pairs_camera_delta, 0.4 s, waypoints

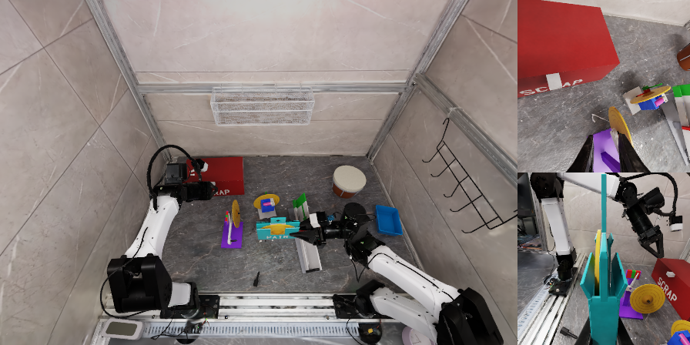R 111 187 679, -100 5 4, -2 -83 56, 17. L -183 68 838, 46 2 89, 89 -5 -46, 24. Camera 901, 0 -64 -77

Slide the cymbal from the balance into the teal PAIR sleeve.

R: rotation rx=-0.1 ry=+0.0 rz=+0.0 grip=-17 | L: position x=+49 y=+45 z=-1 rotation rx=-30.3 ry=-11.3 rz=+4.6
